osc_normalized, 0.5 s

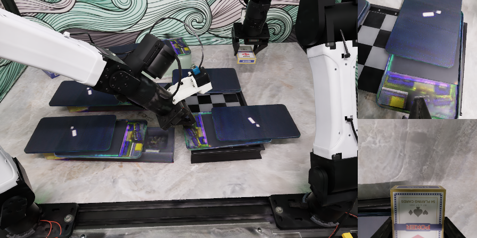R 495 -242 102, 27 -1 -96, -7 -100 -1, 57. L 204 -44 87, 16 -65 -75, -97 -26 2, 0. Camera -218 -13 508, 71 -1 -70, -3 -100 -2

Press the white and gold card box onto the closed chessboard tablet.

[-0.219, 0.410, 0.012, -0.008, 0.000, 0.113, 0.00, 0.005, 0.002, 0.001, -0.007, 0.001, 0.003, 1.00]
